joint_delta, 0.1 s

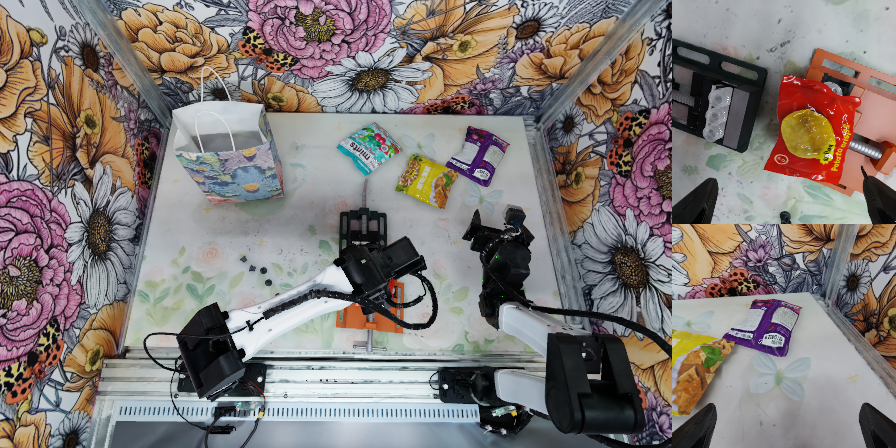R joints 1 87 20 50 15 1, 385 -339 117, 93 -24 -27, -23 -97 6, 93. L joints -58 106 90 -60 -6 15, 225 -31 132, 22 -14 -97, -94 -31 -16, 93. Camera 58 51 912, 35 0 -94, 4 -100 1

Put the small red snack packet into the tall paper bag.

L499539529466513528500
